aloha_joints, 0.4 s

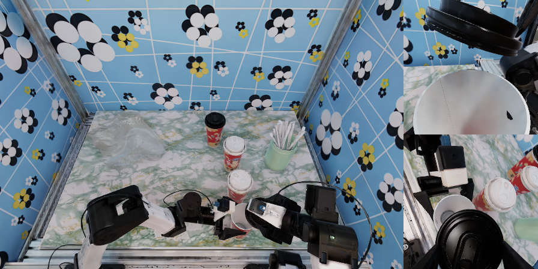R joints -11 35 58 -85 -33 -75, 125 -238 229, 50 45 -74, 85 -40 33, 72. L joints -64 118 49 65 32 2, 144 -187 123, -11 -99 -6, -99 11 2, 79. Camera -119 -56 885, 64 0 -77, 0 -100 0
[-1.116, 2.063, 0.861, 1.140, 0.566, 0.031, 0.86, -0.198, 0.605, 1.010, -1.476, -0.571, -1.306, 0.79]

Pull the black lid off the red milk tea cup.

[-1.116, 2.062, 0.859, 1.140, 0.566, 0.033, 0.83, -0.287, 0.571, 0.995, -1.446, -0.585, -1.312, 0.75]
